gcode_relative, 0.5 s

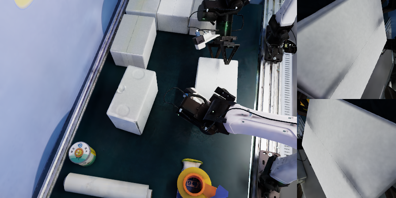R 233 -87 136, -12 75 -66, 40 -57 -72, 97. L 225 100 136, -13 -75 -64, -36 -57 74, 97. Camera 304 477 896, 19 -40 -90, -96 -25 -10

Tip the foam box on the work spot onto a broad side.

T1 G91 G1 X-5.7 Y-36.3 Z-19.4 A-7.0 B1.2 C-5.7 S96.7
T2 G91 G1 X-0.1 Y33.8 Z-15.9 A5.8 B0.1 C5.3 S96.1
